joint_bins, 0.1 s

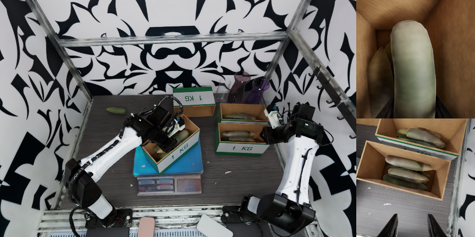R joints -28 73 84 -77 -18 -34, 267 -385 271, 48 8 -87, 17 -99 0, 36. L joints -42 96 90 -60 12 9, 266 16 207, 14 -42 -90, -80 -58 15, 45. Camera -117 -9 959, 57 -1 -82, -3 -100 -1

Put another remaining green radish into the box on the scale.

128 128 128 128 128 128 101 128 127 127 128 128 128 0
